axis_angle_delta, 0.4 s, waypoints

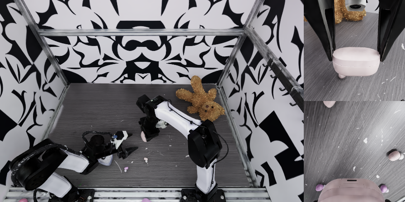R 267 -35 124, -10 22 -97, -90 -43 0, 59. L 237 31 110, 41 -89 -21, -91 -42 1, 78. Camera -116 -61 891, 62 -1 -78, 0 -100 1

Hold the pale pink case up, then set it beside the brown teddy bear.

right position: -0.1 0.5 0.2; rotation: 0.25 0.53 -0.81 1.8; gripper: 5.4
left position: 0.0 0.0 0.0; gripper: 7.7
